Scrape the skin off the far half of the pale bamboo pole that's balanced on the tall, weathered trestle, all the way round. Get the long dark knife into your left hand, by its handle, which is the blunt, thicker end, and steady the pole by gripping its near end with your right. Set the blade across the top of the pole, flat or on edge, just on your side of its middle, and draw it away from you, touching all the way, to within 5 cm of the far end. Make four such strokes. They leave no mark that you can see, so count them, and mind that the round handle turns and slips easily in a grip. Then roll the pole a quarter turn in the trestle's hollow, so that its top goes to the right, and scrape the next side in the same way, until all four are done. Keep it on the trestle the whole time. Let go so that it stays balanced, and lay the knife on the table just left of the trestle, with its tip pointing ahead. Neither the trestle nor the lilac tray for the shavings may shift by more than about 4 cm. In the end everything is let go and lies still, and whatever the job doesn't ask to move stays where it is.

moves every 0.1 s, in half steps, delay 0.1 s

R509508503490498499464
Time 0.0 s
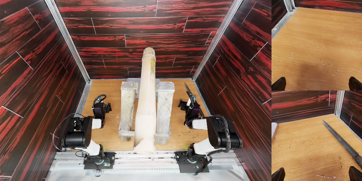C551 R605693378525529592596503473090 L425704375478545587597506522090

R518516508482498498464
R537526510466494495481
R549528512454490491500
R555532499446484493500
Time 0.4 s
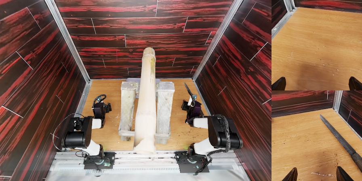C551 R609696379526538589596499472054 L425704375478545587597506522090

R554540482439478494500
R551544462434472497500
R549542449433468499500
R550540439432466503500
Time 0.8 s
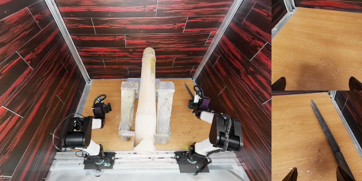C551 R622697378523559578597489479054 L425704375478545587597506522090

R553542429431464505500
R556540420430462508500
R557536411429462512500
R542528417439466513500
